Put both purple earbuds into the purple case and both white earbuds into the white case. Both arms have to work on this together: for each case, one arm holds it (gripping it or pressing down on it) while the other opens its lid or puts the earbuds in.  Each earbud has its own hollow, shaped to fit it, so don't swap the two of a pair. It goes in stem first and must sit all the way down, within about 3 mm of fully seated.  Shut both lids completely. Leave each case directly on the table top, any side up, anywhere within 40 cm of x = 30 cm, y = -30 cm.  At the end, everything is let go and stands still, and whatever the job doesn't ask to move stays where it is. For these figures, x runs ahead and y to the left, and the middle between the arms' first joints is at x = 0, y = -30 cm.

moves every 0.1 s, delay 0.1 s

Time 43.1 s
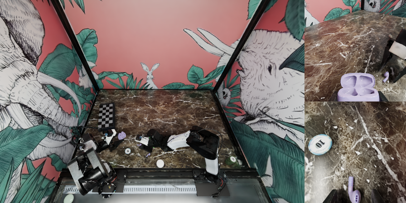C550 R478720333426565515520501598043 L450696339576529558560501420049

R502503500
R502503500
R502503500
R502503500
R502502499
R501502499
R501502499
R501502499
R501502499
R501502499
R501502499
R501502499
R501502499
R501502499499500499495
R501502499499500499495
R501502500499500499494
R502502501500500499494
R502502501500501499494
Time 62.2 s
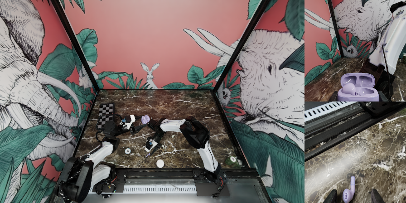C550 R494719317452560436420499560042 L490659347593490534536517408049

R504506498498500498500
R502504499
R502503500
R502503501
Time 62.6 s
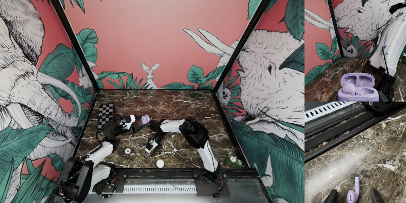C550 R494720316452559435420501560042 L490659347593490534536517408049

R502503501
R502503501
R502503501
R502503501
R502502500
R502503500
R501502500
R502502500
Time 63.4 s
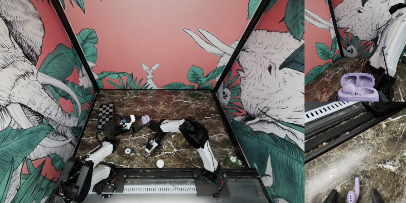C550 R494720316452558434420501560042 L490659347593490534536517408049

R502502500
R502502500
R502502500
R502502500
R501502500
R501502500
R501502500
R501502500501500499495
R501501500500500499495
R501501500500501499494
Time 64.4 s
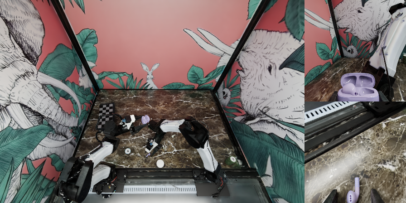C550 R494720316452559434420501560040 L490659347593490534536517408049

R501501500500501499494
R501501500500500499494
R501501500500500499494
R501501500500500499494
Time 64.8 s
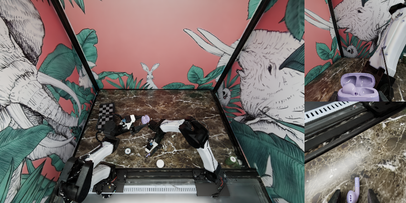C550 R494720316452559434420501560031 L490659347593490534536517408049

R501501500500500499494
R501501500500500499494
R501501500500500499494
R501501500500500499494
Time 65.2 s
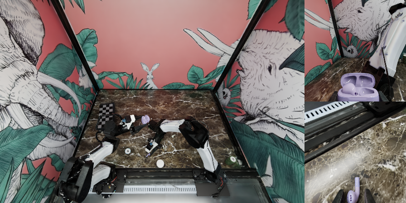C550 R494720316452559434420501560023 L490659347593490534536517408049

R501501500500500499494
R501501500500500499494
R501501500500500499494
R500501500500500500494
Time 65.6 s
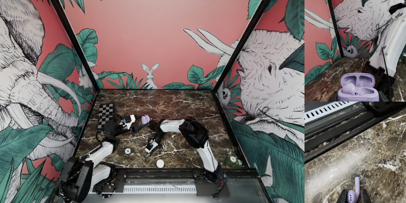C550 R495720316453559434420502560015 L490659347593490534536517408049

R500501500500500500495
R500501500500500500495
R500501500500500500495
R500501500500500500507
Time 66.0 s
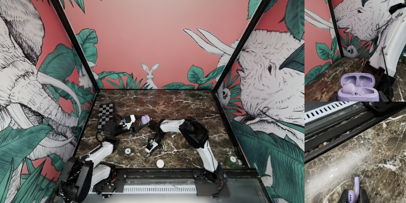C550 R495720316453559434420502560014 L490659347593490534536517408049

hold
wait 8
R501489500502500499500 L499500501
R501477500 L498499502
R506457502512496495500 L492491509
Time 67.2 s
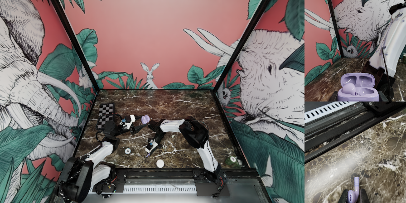C550 R495720315453559434420502560014 L490659347593489534536517408049

R508437504523492493500 L486484515
R509419505533488494500 L479478523
R508408505538486496500 L477480525496501501490
R512410504540487496500 L481486520494502501490
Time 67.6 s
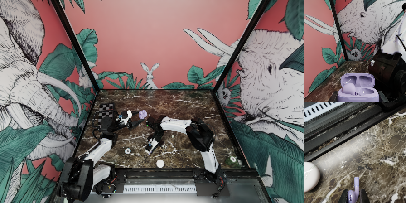C550 R498709317467577446415500553014 L485651353593487535537522410049

R517417505540488494500 L485491515493503501490
R519422507540490494500 L494498506492503500490
R519422511541491495500 L500503501492503500490
R518421514542492497500 L510511491493502499490
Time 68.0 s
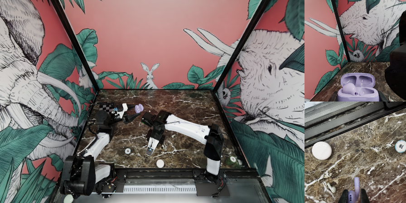C550 R501685320482597484408489537014 L481645357593488534536522409049

R517418516544493498500 L518514483494501499490
R516418518544495500500 L530522470495500499490
R515418520544496502500 L535530464495498500490
R514424520540498504500 L535536466495495501490
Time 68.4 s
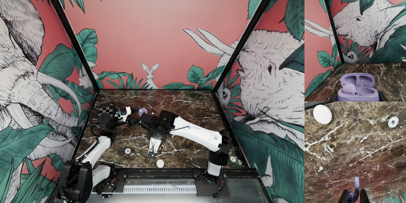C550 R504666324488596524404483522014 L491647346595487527529520407049

R513428521537499506500 L532537473495493502490
R510438518532500508500 L525535483495491502490
R507446515527500509500 L520533489496490502490
R501462510519500510500 L510526498497490502490
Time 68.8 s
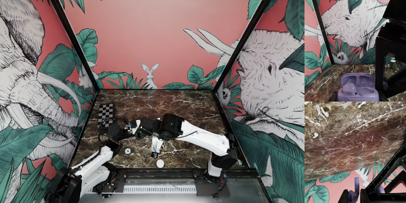C550 R507655329491586550403481515014 L501653335595487527529519406049

R497474510514500512500 L504521499498493503490
R494478509510500513500 L500514501499496503490
R493476507507500514500 L499512499499498502490
R494474504505499514500 L500509497
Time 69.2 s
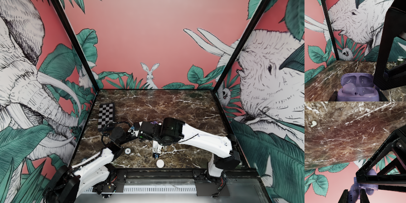C550 R507654330493581559402482512014 L503657336593489535536517408049

R495474503504499514500 L501510495
R495475502504499513500 L501508496
R495474501503499514500 L501506496
R495476502503499513500 L501503496
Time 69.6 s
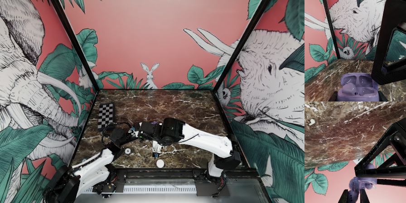C550 R507652331490579561403479511013 L503659336593490536537517409049

R495482501502500510500 L500501498
R497493500500500505500 L499498501
R497501499 L498498502
R498503499 L499498502
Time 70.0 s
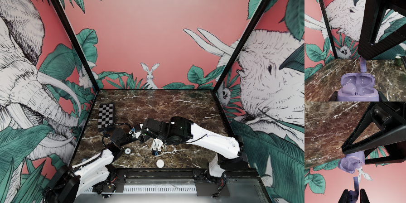C550 R506647332483576563405470510013 L503659334594491533534517408049

R499503499 L499498502
R499503499 L499498502
R500504499 L499498502
R500505498 L499499502
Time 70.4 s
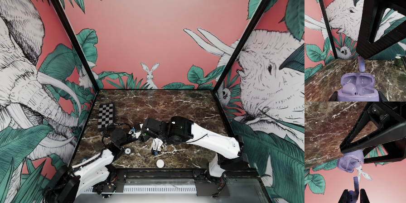C550 R506646332482575563406469510013 L503659334594490533534517408049

R500505498 L499498502
R500505498 L500499502
R500504499
R500503499
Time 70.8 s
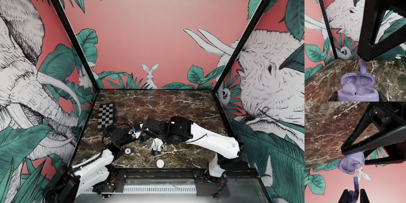C550 R506647331483576562405470510013 L503659334594490533535517408049

hold
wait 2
R502505499501503505500
R504510499503506510500
R502511499503505510500
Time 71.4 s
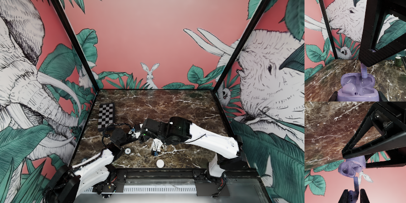C550 R506650331484577562405471512013 L503659334594490533535517408049

R499500502504504511500
R494493503504503510500 L499498500
R495497503504502507500 L499498500
R496498502503501505500 L499498500
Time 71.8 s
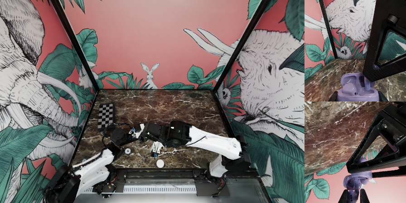C550 R506654331482576563407466515013 L503660334594491534535517408049

R498500501503501504500 L500498500
R498499500502500503500 L500497499
R499498500502500503500 L500497499
R500496499502500503500 L500497499
